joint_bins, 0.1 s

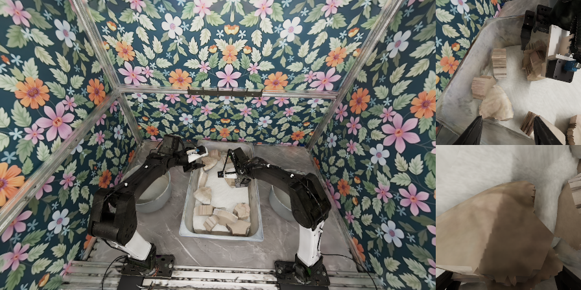R joints 35 112 84 -36 14 -65, 406 -67 95, 47 5 -88, 87 12 47, 91. L joints -10 91 68 -21 38 53, 395 126 215, 43 -71 -56, -90 -29 -33, 52. Camera -118 34 865, 69 2 -72, 4 -100 1

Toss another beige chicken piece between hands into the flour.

128 128 128 128 128 128 254 128 128 128 128 128 128 147
